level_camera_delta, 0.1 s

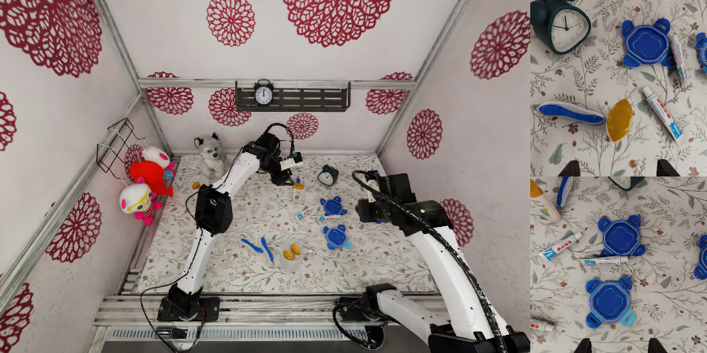R 322 616 378, -4 82 57, 100 0 8, 32. L 107 711 582, 70 71 6, 9 -1 -100, 48. Camera 879, 0 77 64, 100 0 0

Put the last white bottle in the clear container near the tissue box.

R500500500500500500499 L506500508503494498499
